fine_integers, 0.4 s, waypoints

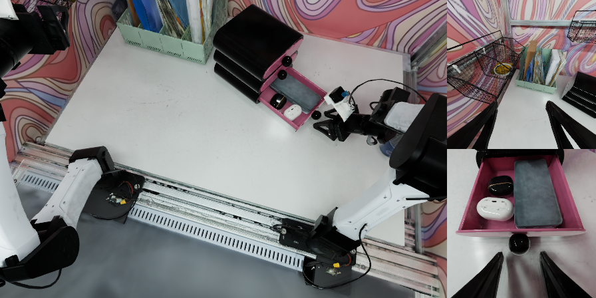R 364 -267 24, 32 67 -67, 89 -46 -3, 53. L 198 362 387, 93 23 -27, 24 -97 0, 72. Camera -96 -66 696, 38 10 -92, 28 -96 0
36446,-26725,2363,-21665,-12914,-9345,5349,19823,36210,38681,-23796,-2949,-17981,7180

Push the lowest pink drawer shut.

39531,-20296,3114,-19326,-11910,-11962,5472,19750,36271,38651,-23728,-2840,-18005,7172
